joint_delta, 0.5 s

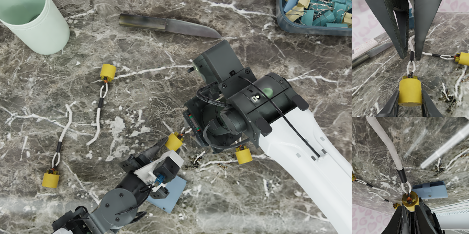R joints 32 110 91 -61 -21 90, 306 -43 118, -6 38 -92, -85 -51 -15, 18. L joints -53 99 24 55 -12 11, 273 1 84, 72 -61 -34, -69 -68 -24, 31. Camera 225 4 768, 16 -2 -99, -1 -100 2

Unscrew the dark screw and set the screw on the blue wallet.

R515507480529503516499 L500500500500500500469
